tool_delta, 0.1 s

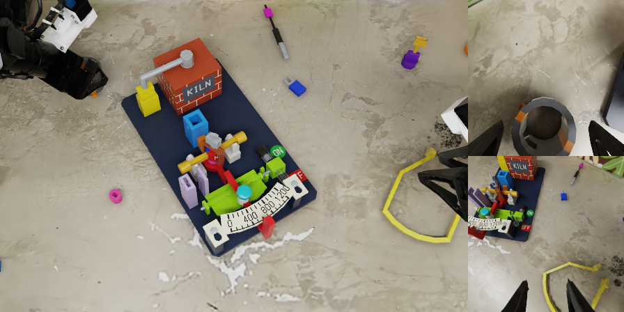R 270 526 256, -49 68 54, 75 1 66, 42. L -253 666 515, 34 82 46, 83 -3 -56, 87. Camera 709, 2 89 46, 100 -2 0

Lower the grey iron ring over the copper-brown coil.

R500500500500500500501 L496500501502498501501
